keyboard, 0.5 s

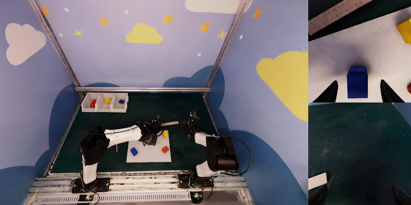R 288 831 537, 13 62 77, 98 2 -18, 97. L -12 835 405, 9 94 32, 96 1 -29, 67. Camera 891, 2 74 67, 100 -3 0

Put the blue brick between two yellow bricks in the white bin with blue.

L> d1 f8 w1
